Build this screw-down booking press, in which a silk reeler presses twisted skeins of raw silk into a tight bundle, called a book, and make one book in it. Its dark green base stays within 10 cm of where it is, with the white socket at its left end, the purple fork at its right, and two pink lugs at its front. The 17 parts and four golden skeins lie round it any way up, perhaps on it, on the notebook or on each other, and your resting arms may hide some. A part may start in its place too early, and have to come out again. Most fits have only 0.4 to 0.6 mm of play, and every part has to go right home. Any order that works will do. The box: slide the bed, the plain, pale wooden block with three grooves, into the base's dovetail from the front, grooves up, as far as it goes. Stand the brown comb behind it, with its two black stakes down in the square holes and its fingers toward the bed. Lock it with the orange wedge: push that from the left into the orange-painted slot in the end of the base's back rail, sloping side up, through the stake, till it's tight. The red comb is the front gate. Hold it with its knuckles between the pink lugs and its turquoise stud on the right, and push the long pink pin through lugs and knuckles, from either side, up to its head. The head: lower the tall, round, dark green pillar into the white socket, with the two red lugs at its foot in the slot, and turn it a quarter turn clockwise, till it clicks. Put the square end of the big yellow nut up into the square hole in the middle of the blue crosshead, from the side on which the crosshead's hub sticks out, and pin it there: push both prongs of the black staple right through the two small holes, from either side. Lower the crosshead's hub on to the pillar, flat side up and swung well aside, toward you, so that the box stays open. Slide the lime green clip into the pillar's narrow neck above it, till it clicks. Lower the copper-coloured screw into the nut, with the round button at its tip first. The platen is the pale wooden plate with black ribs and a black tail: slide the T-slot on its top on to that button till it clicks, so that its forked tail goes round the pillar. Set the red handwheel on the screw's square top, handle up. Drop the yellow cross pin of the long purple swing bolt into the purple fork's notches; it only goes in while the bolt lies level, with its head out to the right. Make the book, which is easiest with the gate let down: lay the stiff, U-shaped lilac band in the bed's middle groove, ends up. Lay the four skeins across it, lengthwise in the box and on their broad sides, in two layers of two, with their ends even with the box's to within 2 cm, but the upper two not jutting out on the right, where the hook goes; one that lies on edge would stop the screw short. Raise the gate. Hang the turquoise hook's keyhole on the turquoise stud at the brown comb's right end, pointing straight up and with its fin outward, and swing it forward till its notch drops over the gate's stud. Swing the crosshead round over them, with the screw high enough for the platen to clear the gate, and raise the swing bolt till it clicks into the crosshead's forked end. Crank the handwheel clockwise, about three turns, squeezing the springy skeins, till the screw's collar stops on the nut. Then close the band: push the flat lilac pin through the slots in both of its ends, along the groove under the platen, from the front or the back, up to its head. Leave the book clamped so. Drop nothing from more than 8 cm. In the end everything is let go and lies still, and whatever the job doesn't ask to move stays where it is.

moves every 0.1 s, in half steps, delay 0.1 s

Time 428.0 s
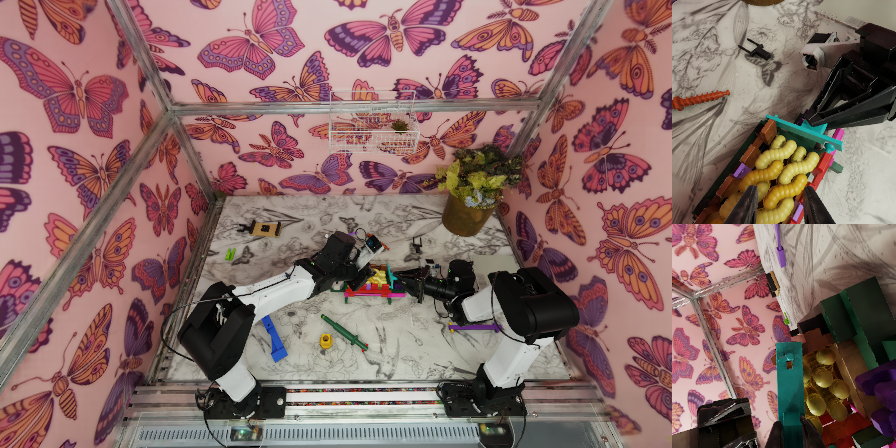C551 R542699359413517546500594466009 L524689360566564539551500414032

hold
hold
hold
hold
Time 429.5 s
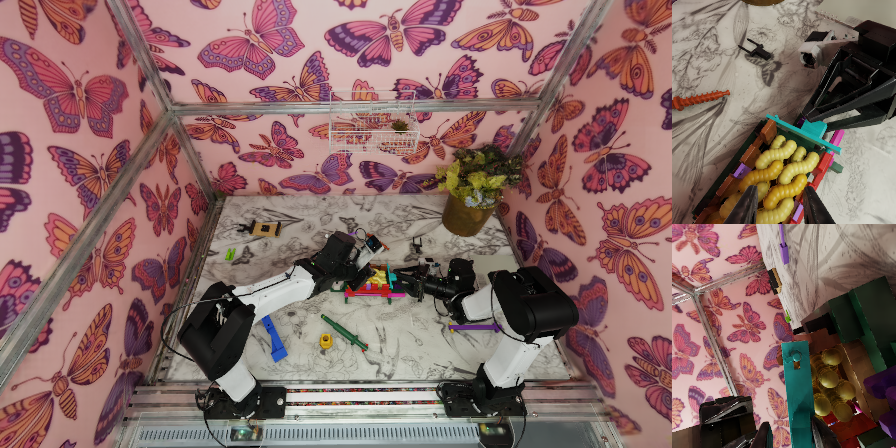C551 R542698359412516544500594467022 L524689360566564539551500414032

R502528492
R502528492
R501528494
R503526495
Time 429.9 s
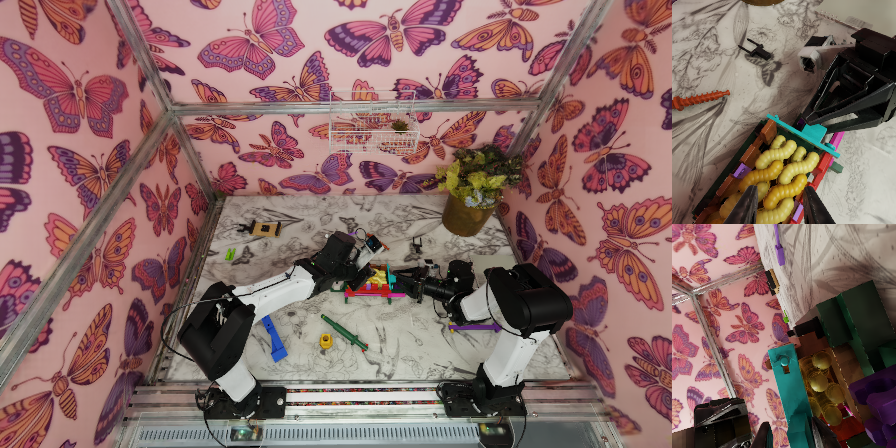C551 R542701359412516544500594467022 L524689360566564539551500414032

R504522493
R504516493
R502514492
R502516492
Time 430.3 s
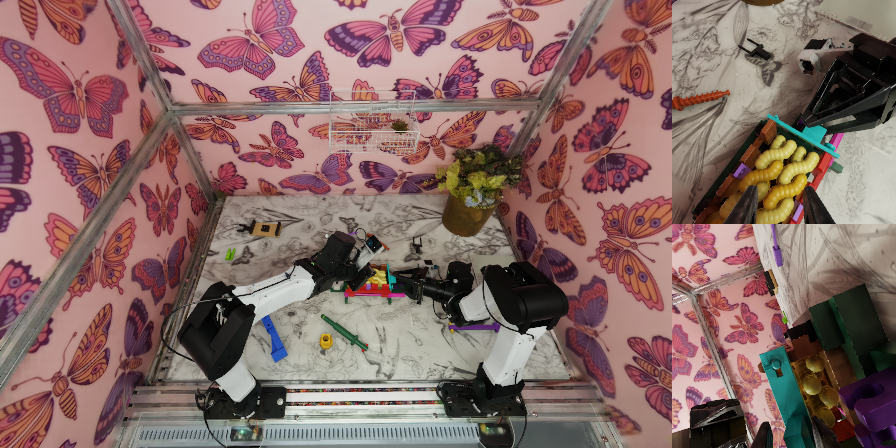C551 R542702359412515544500595467022 L524689360566564539551500414032

R502516492
R501514494
R502508499
R502504500
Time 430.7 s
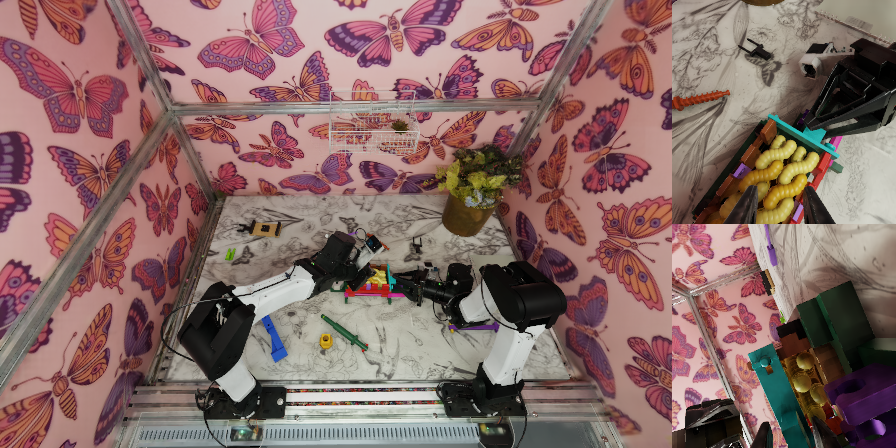C551 R542703358412516544500594466022 L524689360566564539551500414032

hold
hold
hold
hold
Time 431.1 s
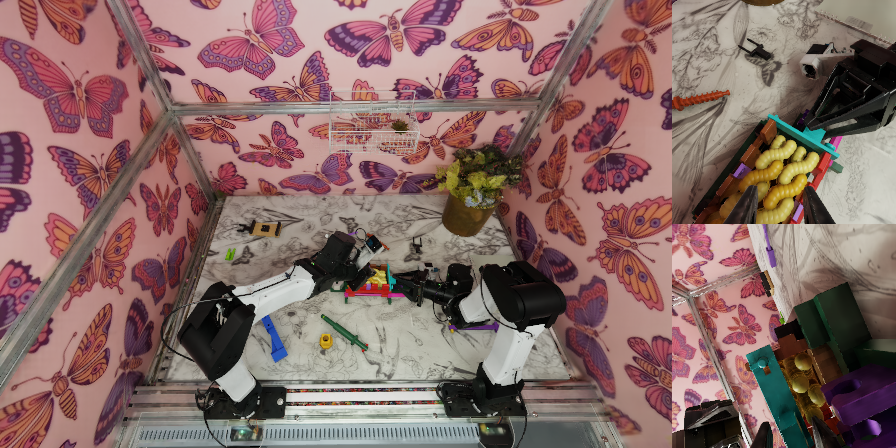C551 R542703358412517545500594466022 L524689360566564539551500414032

hold
R518496492500500500509 L482496491503500497500
R535492484500500500509 L465492483504500493500
R553488472500498500505 L442484469507502487500
R559486464 L430460466515502481500
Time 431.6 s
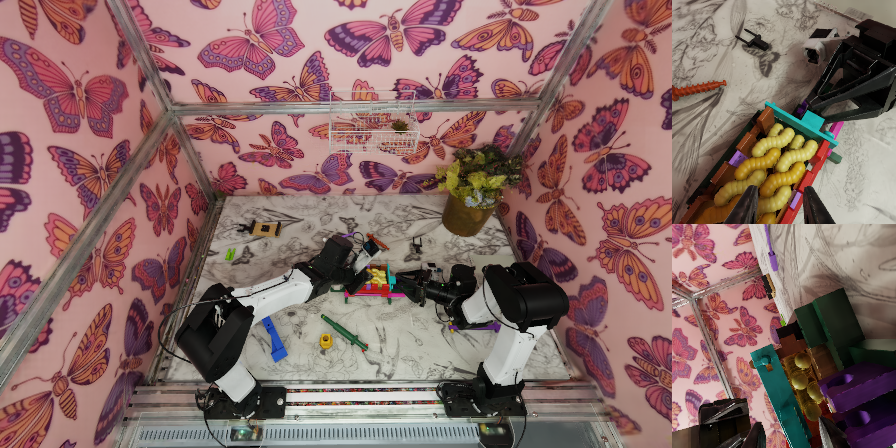C551 R546703358413517547500594466031 L520692358566565538551498414032

R544480466502492500500 L447450474518502480500
R534482465500490500500 L449450473520504478500
R528488464496490499500 L448456470518506478500
R530492462492492498500 L433464464518504478500
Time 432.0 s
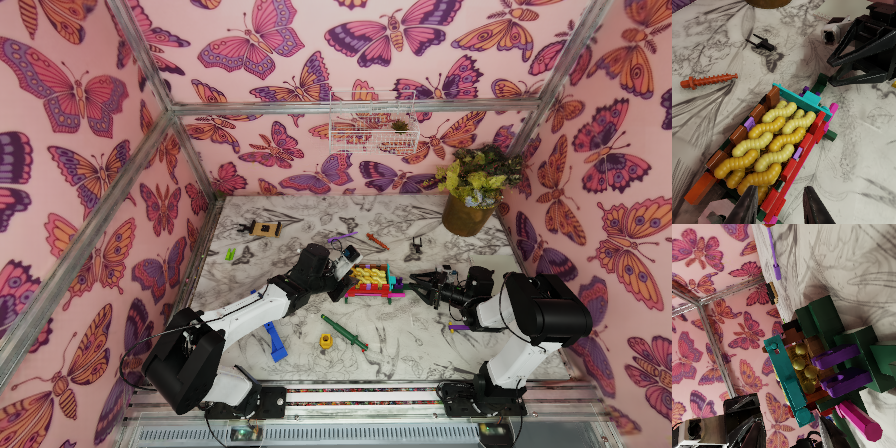C551 R555701355414517549500595467031 L509688353570558542552498415032

R528494464490494498500 L429458461519506476500
R522498464486494497500 L432456460519506476500
R515500467483496496500 L434458458518508478500
R518498470481498495500 L435462454518510478500
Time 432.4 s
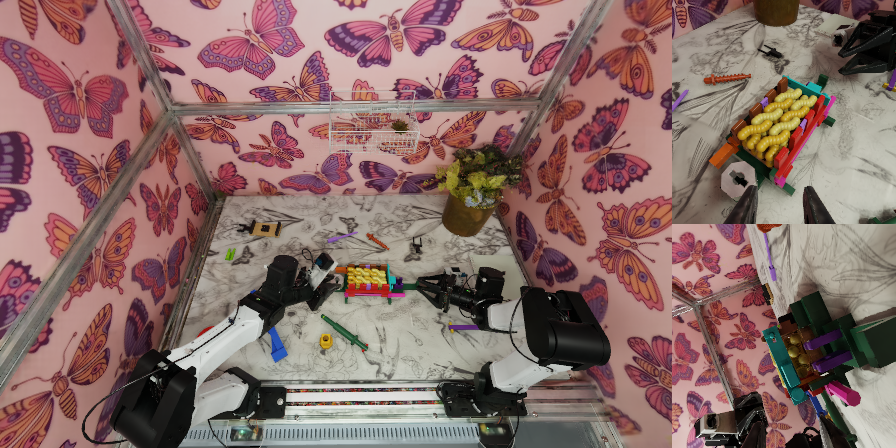C551 R560701351416522549504593464031 L494683347575545548554498416032

R523494475479502493500 L436468451518510480500
R521494481481502493500 L452476455513512483500
R524496477476506488500 L462482455510512486500
R532500473471510484500 L466488456507514489500
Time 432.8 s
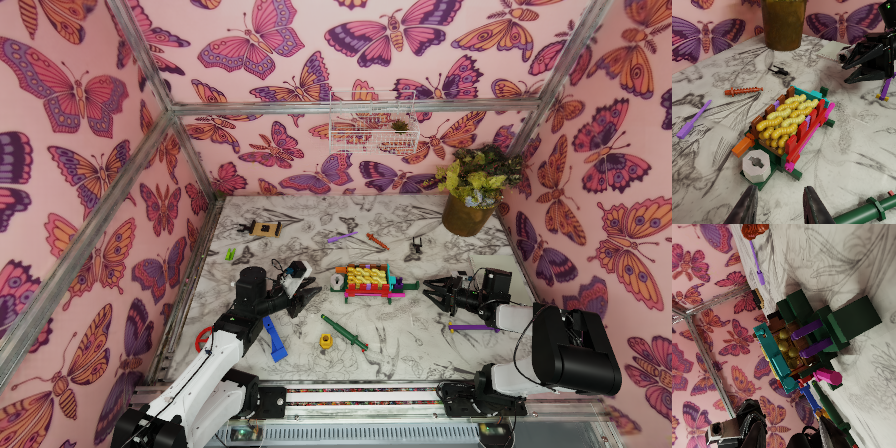C551 R564700349418529549506591458031 L484678344579534552555500416032

R545496470466514479500 L476498465502512492500
R552496466461518476500 L493500471501512496500
R554500458455518474500 L508506477499512498500
R554506450451520475500 L506508483498508500500
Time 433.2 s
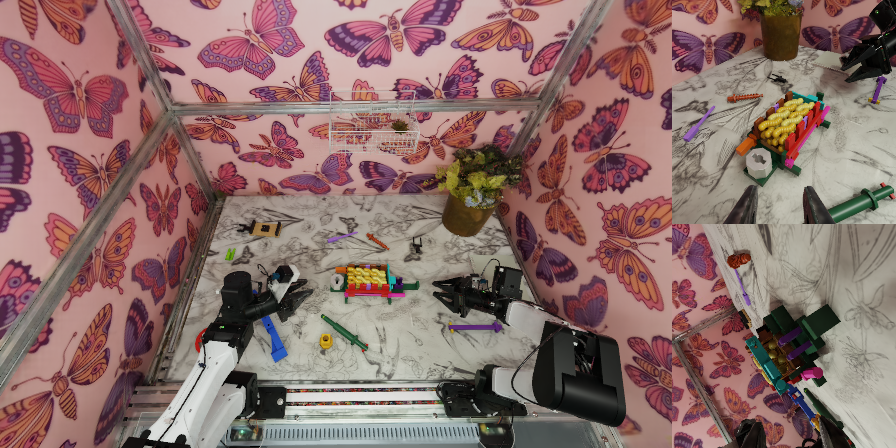C551 R571699348426543552512584447031 L480676341581529551553501415032

R555506446449520474500 L505508487498506500500
R555504446449520474500 L505504489
R555500446451520473500 L502504490
R555498446451520473500 L502502492
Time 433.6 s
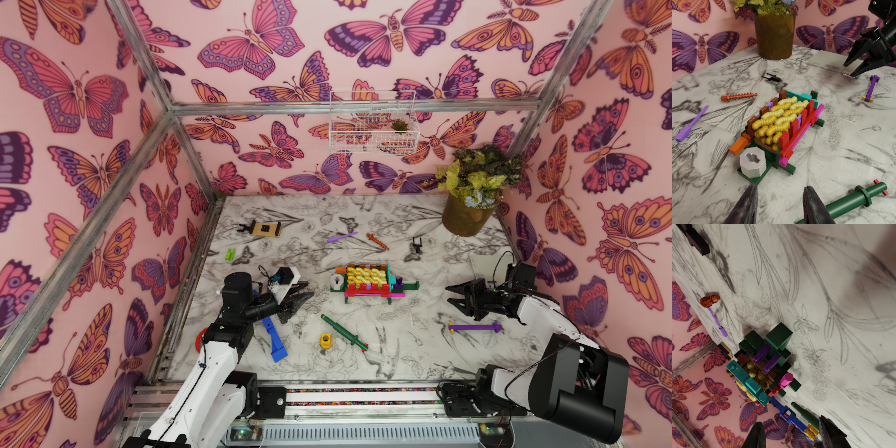C551 R580699344440563549515569429031 L480677340582529549551500414032

R556496444451522473500 L501502496
R558494445451522473500
R558492443451524473500
R560492443451526473500
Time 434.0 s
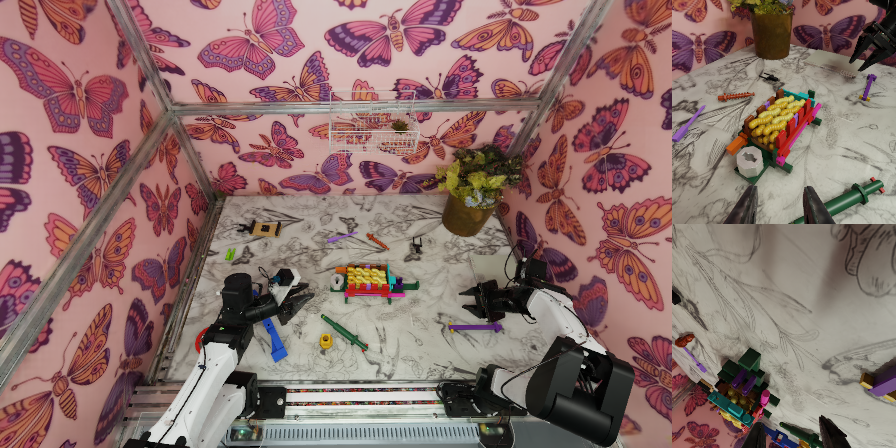C551 R590699339458582539516550415031 L481677339583529548550500414032

R558494443451528473500
R558494443449528474500
R561494441449528474500
R562492442449530473500
